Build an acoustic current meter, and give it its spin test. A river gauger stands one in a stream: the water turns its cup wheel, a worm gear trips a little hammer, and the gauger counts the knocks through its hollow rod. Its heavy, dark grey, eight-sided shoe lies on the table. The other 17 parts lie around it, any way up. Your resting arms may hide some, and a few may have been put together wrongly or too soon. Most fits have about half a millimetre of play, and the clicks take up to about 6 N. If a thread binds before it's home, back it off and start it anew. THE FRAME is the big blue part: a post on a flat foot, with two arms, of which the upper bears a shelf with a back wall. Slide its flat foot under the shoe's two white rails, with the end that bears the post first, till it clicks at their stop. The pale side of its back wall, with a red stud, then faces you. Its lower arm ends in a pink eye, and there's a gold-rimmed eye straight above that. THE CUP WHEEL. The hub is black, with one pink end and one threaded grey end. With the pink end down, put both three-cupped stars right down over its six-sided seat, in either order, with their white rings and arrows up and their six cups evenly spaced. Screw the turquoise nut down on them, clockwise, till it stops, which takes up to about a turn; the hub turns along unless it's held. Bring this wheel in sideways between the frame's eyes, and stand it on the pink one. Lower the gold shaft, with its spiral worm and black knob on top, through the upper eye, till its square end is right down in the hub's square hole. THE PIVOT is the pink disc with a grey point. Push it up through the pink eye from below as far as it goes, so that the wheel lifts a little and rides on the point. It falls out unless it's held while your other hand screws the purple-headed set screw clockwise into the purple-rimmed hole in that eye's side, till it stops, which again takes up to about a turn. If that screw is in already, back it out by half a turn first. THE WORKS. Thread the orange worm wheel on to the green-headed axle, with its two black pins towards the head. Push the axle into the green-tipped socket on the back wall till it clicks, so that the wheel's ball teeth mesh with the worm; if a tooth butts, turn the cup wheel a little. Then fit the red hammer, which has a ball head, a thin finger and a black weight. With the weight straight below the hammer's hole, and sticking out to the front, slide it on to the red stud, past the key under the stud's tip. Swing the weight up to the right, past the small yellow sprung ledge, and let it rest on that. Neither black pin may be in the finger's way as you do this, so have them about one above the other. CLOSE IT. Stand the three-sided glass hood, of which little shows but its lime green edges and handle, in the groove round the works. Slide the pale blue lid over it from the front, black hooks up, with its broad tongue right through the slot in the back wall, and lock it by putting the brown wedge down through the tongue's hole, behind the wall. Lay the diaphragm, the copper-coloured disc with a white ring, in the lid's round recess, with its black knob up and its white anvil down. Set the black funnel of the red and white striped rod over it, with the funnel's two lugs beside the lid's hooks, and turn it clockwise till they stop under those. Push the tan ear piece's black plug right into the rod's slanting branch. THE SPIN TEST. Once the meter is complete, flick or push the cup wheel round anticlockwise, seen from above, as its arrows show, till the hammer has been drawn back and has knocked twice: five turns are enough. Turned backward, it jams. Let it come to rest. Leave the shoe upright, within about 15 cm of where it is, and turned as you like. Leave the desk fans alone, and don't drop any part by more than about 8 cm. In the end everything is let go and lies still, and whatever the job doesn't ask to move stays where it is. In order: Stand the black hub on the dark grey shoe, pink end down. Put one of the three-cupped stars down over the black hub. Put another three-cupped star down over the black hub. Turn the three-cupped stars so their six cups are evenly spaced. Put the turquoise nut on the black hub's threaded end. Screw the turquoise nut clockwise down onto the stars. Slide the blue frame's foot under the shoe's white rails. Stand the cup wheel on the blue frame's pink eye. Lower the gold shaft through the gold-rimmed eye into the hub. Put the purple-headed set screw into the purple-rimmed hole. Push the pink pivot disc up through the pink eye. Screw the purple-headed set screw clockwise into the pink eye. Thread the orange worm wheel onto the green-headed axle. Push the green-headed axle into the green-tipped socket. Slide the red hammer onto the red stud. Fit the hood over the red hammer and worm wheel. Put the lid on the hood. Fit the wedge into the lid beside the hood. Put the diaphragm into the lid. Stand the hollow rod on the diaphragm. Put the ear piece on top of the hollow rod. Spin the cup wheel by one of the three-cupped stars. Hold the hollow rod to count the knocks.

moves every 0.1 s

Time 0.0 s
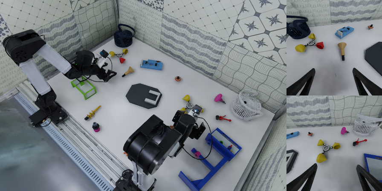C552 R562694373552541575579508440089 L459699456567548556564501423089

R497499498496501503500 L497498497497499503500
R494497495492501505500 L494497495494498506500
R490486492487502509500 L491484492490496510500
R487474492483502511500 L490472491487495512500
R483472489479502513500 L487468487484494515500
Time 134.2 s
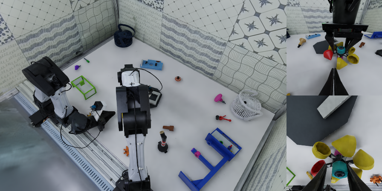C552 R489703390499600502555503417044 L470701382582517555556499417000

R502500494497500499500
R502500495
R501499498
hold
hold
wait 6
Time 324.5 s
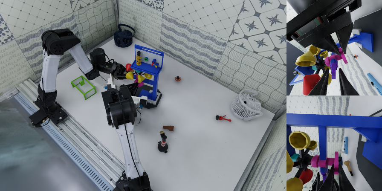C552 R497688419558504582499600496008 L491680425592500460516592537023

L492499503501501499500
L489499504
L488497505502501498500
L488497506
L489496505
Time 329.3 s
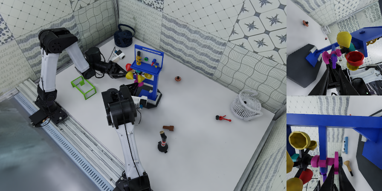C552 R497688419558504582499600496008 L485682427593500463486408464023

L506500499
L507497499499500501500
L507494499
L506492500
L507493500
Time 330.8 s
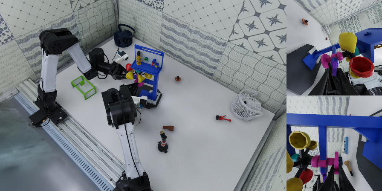C552 R497688419558504582499600496008 L489682425593502463488407465023

L505498500
L504499499
L504499499
L504500499
L503500499
L502502499
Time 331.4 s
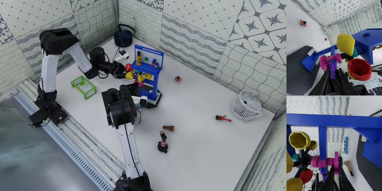C552 R497688419558504582499600496008 L490681425593501463487407465023

L501503499
L501503500
L500503500
hold
hold
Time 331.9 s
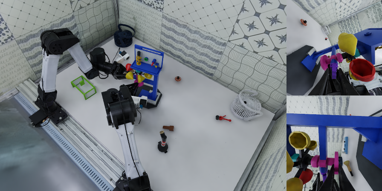C552 R497688419558504582499600496008 L491682425593501463487407465023

hold
L500499500501500500495
L500500500501500500495
L500500500501500500490
L500499500500500500491
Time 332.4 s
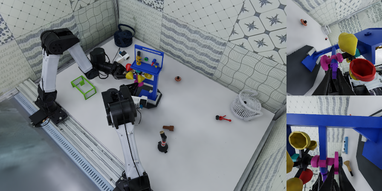C552 R497688419558504582499600496008 L491682425593501463487407465013

L500499500500500500493
L500499500500500500495
L500500500500500500495
L500500500499500501495
L500500500499500501495
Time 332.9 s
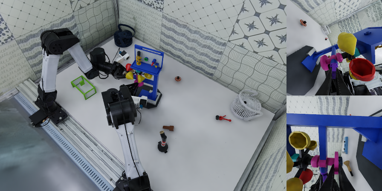C552 R497688419558504582499600496008 L491682425593501462486408463008

L500500500499500501495
L500500500498500501505
hold
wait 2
L500500500517500493500
L500500500536500485500
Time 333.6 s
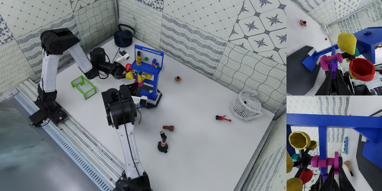C552 R497688419558504582499600496008 L491682425593501462485409461008

L500500500535500485500
L500500500529500487500
L500500500523500489500
L500500500521500490500
L500500500520500491500
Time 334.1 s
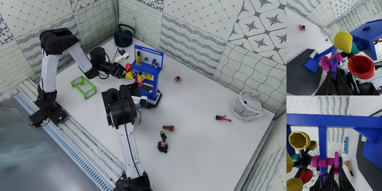C552 R497688419558504582499600496008 L491682425593502462482414452009

L500500500520500491500
L500500500510500495500
L500499500501500499505
L500500500
L500500500
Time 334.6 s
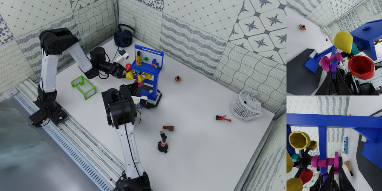C552 R497688419558504582499600496008 L491682425593502462482414453009

L500500500503500498500
L500500500503500498500
L500500500504500497516
L500500500504500497516
L500500500503500498510
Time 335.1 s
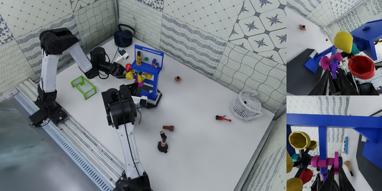C552 R497688419558504582499600496008 L491682425593502462482414452024

L500500500503500498500
hold
hold
hold
hold
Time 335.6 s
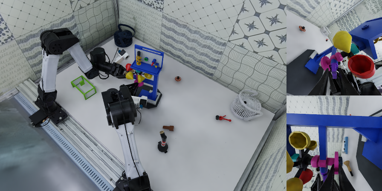C552 R497688419558504582499600496008 L491682425593501462481416450024

hold
hold
R500500501 L496499501
R501502501502499501493 L492498503500501499500
R501502501 L488498504
L485498504
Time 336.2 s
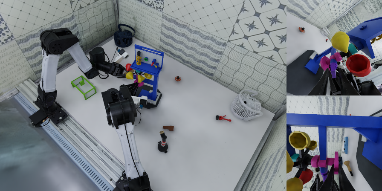C552 R497688419558504582499600496008 L490682426593500462480416449024

L485499504
L486499502
L487498502
L488498503499501501500
L488498504498500501500
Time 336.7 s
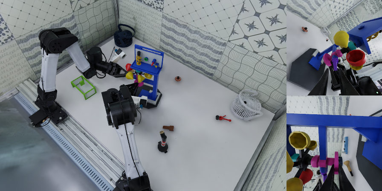C552 R497688419557504582499600496008 L486683428593501463480416449024

L490497502
L492496500
L495495499
L495494499
L496494499
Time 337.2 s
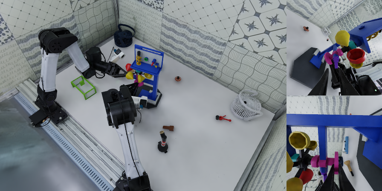C552 R497688419557503582499600497008 L485683428593501463481415450024

L496494499
L496494500
L497495500
L499497500
hold
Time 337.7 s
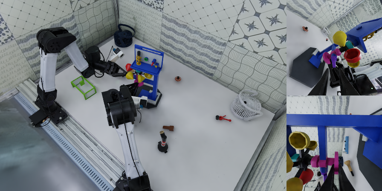C552 R497688419557503582499600498008 L484682428593501462480415451024

hold
R500501500500500500516
R500501500500500500516
R500501499500500500513
R500508499496500499500
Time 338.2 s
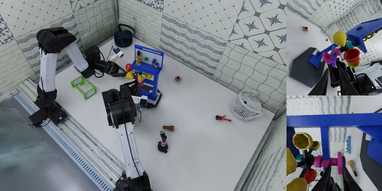C552 R497686419557500582497600502023 L484682428593501462481415451024

R500508499496500499500
R500508499496500499500
R500508499496500499500
R500508499496500499500
R500507499496500499500
R500507499496500499500
R500507499496500499500
R500507499496500499500
R500507499496500499500
R501506499497501499500
R501506498497501499500
R501506498497501499500
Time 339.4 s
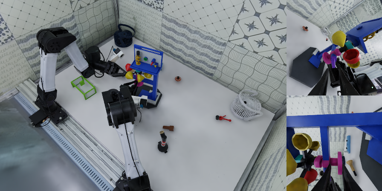C552 R497686419556501583497600501023 L484682428593501462481415451024

R501506498497501499500
R501505498
R501505498
R501505498
R501504499
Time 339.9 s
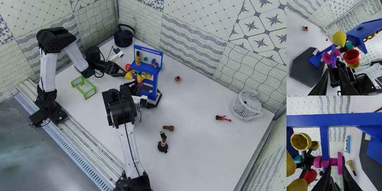C552 R497686419556501583498600500023 L484682428593501462481415451024

R500505499
R500504499
R500504499
R501503499
R501503499
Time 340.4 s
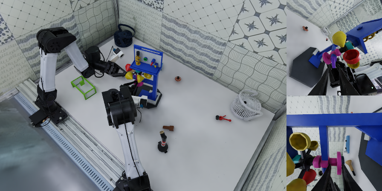C552 R497687419556502583498600499023 L484682428593501462481415451024

R501502499
R500502499
R500502499
R501502499
R501502499
R500502499
R500502499
R500502499
hold
R500502499
R498500496 L496498492501499500540
R495498492501501500500 L493497484502498500540
R493498488 L485497473501498501521
R489495485 L482499465
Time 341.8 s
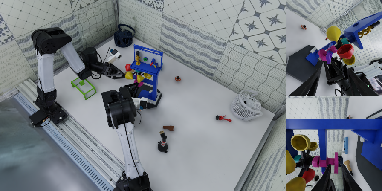C552 R497689417557503582499600498023 L480681422593501463482415450064

R488494484502501501500 L481502465499499502500
R490490479503502501500 L482504466500499503500
R492487475503503502500 L482504466501498504500
R493486473503504502500 L483505466501498504500
R503483470503507501500 L487509464504499508500
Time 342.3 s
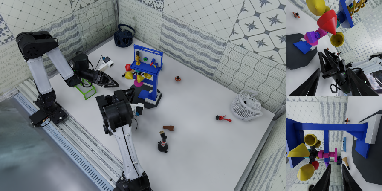C552 R493688408559504581499600496023 L472680407593505463485415450064

R514481467502510501500 L492513463507500510500
R519481468501510501500 L495513467508500511500
R523479469501511501500 L497520470508499514500
R525480471500511500500 L498527472508498517500
R529483469499512500500 L499528471509498519500
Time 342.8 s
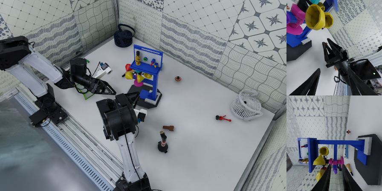C552 R500680395568503573498600497023 L470679392591516461489421440064

R522489477499510500500 L499525481507498516500
R523488478499510500500 L500524482508498516500
R524487476498509499500 L502521479510498516500
R526485473498509499500 L502516472511499515500
R530481477498510500500 L502515471512498515500
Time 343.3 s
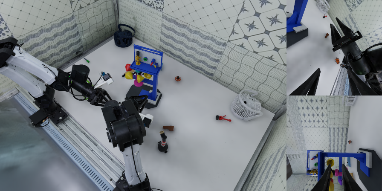C552 R510673385577503564498600498023 L470684379585535461498427431064

R532480482498509499500 L502518474512497517500
R532481485497508499500 L501519476512496517500
R532483486496507499500 L501518477513496516500
R531482488495506499500 L501518476513496516500
R530482490495506499500 L502518476514496516500
